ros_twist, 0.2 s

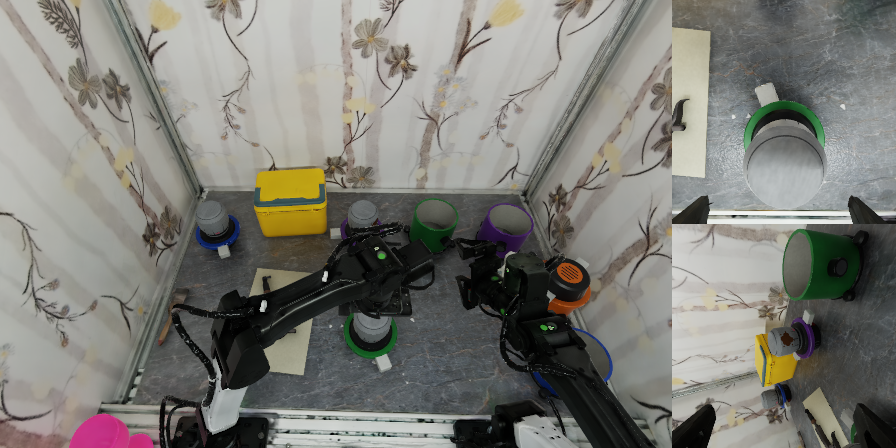R 311 -219 246, 85 32 -41, -38 -17 -91, 98. L 224 -24 195, 20 -1 -98, 0 -100 1, 99. Camera -133 39 920, 63 2 -77, 2 -100 -1

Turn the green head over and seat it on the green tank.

right_twist: {linear: {x: -0.001, y: 0.000, z: -0.002}, angular: {x: 0.00, y: 0.00, z: 0.00}}
right_gripper: {position: 0.099}
left_twist: {linear: {x: 0.006, y: 0.001, z: -0.001}, angular: {x: 0.00, y: 0.00, z: 0.00}}
left_gripper: {position: 0.099}
